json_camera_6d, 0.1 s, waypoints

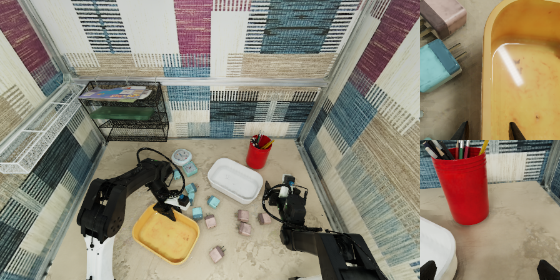R 291 192 830, 5 -53 85, 100 8 -1, 92. L -139 309 801, 45 85 28, -46 49 -74, 38. Camera 840, 1 -69 -73
{"right": {"position": [0.291, 0.192, 0.830], "rotation": [0.063, -0.844, -0.533, 0.997, 0.080, -0.009], "gripper": 0.092}, "left": {"position": [-0.139, 0.309, 0.801], "rotation": [0.763, -0.208, -0.612, -0.462, 0.488, -0.741], "gripper": 0.038}}

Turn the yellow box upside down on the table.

{"right": {"position": [0.291, 0.192, 0.830], "rotation": [0.063, -0.844, -0.533, 0.997, 0.080, -0.009], "gripper": 0.092}, "left": {"position": [-0.138, 0.300, 0.796], "rotation": [0.761, -0.199, -0.618, -0.450, 0.523, -0.724], "gripper": 0.038}}
